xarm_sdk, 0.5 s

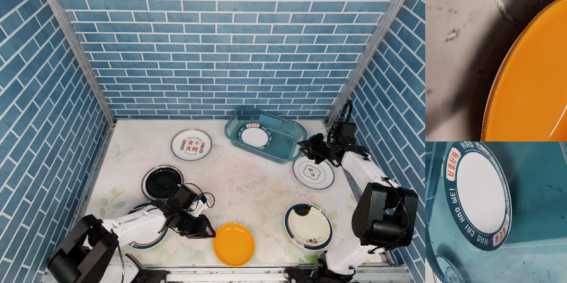R 450 -313 163, 65 39 -65, -54 -37 -76, 22. L 140 62 49, -14 -68 -72, -15 -70 70, 31. Camera -121 60 890, 63 -1 -77, -1 -100 1
right.set_servo_cartesian([449.9, -312.7, 162.5, -130.8, -1.9, -57.6])
right.set_gripper_position(197)
left.set_servo_cartesian([139.9, 62.2, 48.9, 135.9, -0.3, -12.0])
left.set_gripper_position(289)

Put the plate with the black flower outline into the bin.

right.set_servo_cartesian([390.9, -357.7, 155.1, -129.4, -0.6, -68.3])
right.set_gripper_position(250)
left.set_servo_cartesian([139.9, 62.3, 48.9, 135.9, -0.3, -11.9])
left.set_gripper_position(298)
